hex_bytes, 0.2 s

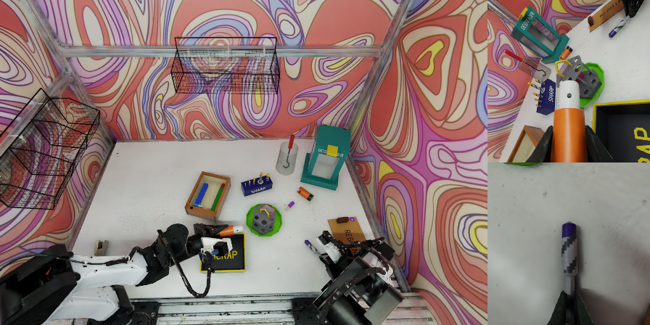R 277 860 286, -39 78 49, 78 0 62, 9. L -57 744 329, 80 31 52, 18 70 -69, 28. Camera 874, 0 77 64, 100 0 0

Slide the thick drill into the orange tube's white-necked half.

88E7EB7718357D67F7FFF800800800800800800FFF
